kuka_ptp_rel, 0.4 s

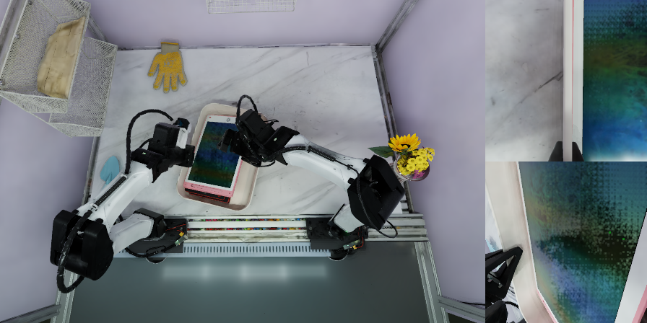R joints 49 96 66 -26 -16 68, 240 45 113, 14 58 -80, -21 -77 -60, 96. L joints -19 69 36 -29 6 -7, 256 197 68, 41 -26 -88, -25 -95 16, 4. Camera -45 4 911, 30 1 -95, -1 -100 -1

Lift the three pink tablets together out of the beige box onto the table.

R: PTP_REL {A1 -2.01, A2 -5.40, A3 -7.74, A4 11.86, A5 -4.42, A6 2.21}
R: GRIP(95.2)
L: GRIP(0.0)
